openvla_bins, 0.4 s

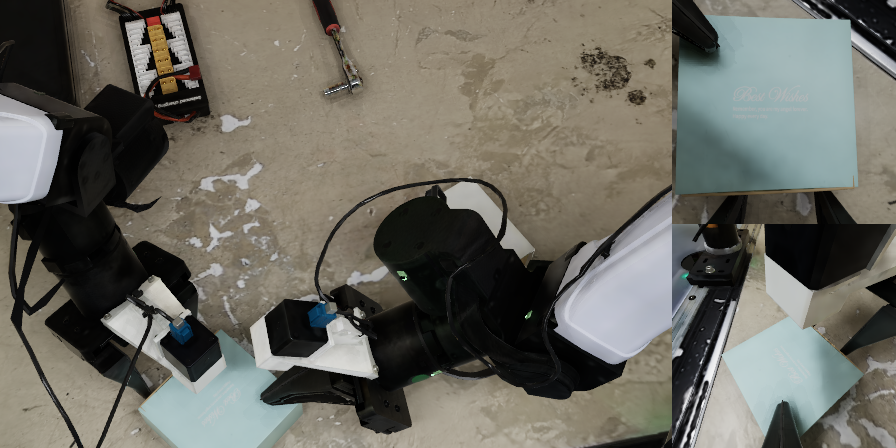R -43 132 705, -85 40 34, -20 -85 49, 0. L -140 117 744, 33 74 58, -67 62 -41, 48. Camera 725, 0 -50 -87

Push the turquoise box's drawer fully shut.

128 128 128 128 128 128 0 128 128 128 128 128 128 133
